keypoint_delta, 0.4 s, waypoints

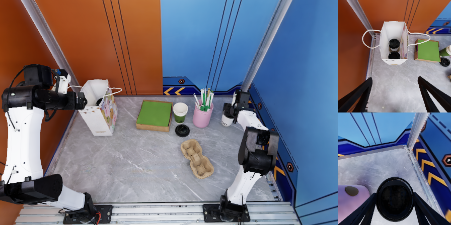R 370 720 642, 16 69 71, 98 -1 -22, 74. L -394 490 476, -3 76 65, 100 0 4, 94. Camera 858, 0 76 65, 100 0 0

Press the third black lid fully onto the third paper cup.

R500509501486504498511504492 L500500500496500500505500500
